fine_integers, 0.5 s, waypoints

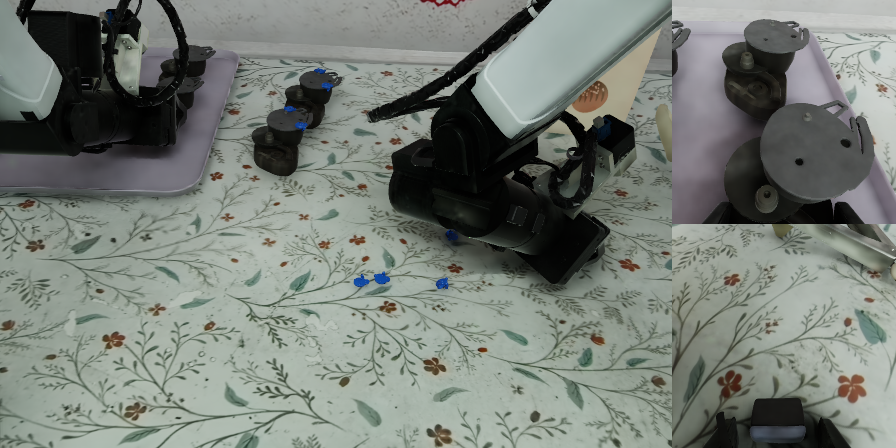R 304 -224 13, 40 -72 -56, -87 -49 1, 42. L 518 251 28, 86 -23 -46, -20 -97 10, 54. Camera -141 37 413, 76 -2 -65, -1 -100 3
30411,-22419,1308,20919,-12214,10995,4211,51776,25111,2841,25252,-1838,15149,5360

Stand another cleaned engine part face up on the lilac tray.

30888,-22235,1679,22162,-12804,9686,4298,52513,25688,4378,25007,-1583,16142,1286
